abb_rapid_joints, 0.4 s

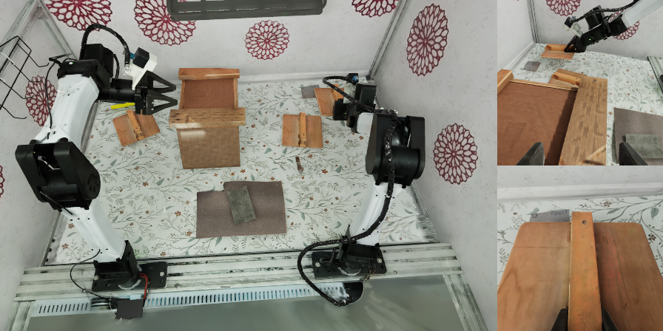R joints -12 112 66 9 -10 -4, 519 -382 95, 82 1 -57, -2 -100 -4, 19. L joints 1 108 106 -68 71 64, 390 152 311, 12 -95 -30, -99 -15 7, 55. Camera -186 -29 861, 53 -2 -85, -6 -100 -2
T_ROB_R: MoveAbsJ [-12.2,111.9,65.8,8.8,-10.1,-4.0], vmax, fine, tool0;
T_ROB_R: g_MoveTo 19.3;
T_ROB_L: MoveAbsJ [1.0,108.2,106.5,-68.2,71.1,63.9], vmax, fine, tool0;
T_ROB_L: g_MoveTo 54.7;

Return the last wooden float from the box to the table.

T_ROB_R: MoveAbsJ [-14.0,119.9,65.3,21.9,-3.1,-0.8], vmax, fine, tool0;
T_ROB_R: g_MoveTo 0.0;
T_ROB_L: g_MoveTo 55.0;
